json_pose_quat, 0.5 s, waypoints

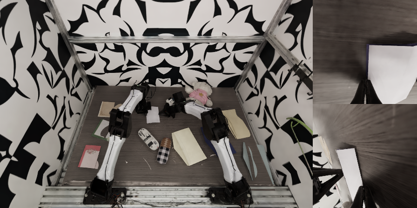R 498 27 11, 14 76 -64, -13 -62 -77, 0. L 491 130 15, 0 -13 -99, 9 -99 13, 0. Camera -123 66 904, 62 -1 -78, 0 -100 1
{"right": {"position": [0.498, 0.027, 0.011], "rotation": [0.424, -0.901, 0.089, -0.033], "gripper": 0.000}, "left": {"position": [0.491, 0.130, 0.015], "rotation": [0.065, 0.997, 0.044, -0.005], "gripper": 0.000}}

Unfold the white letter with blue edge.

{"right": {"position": [0.495, 0.031, 0.008], "rotation": [0.416, -0.905, 0.086, -0.031]}, "left": {"position": [0.490, 0.146, 0.020], "rotation": [0.073, 0.997, 0.037, -0.002]}}
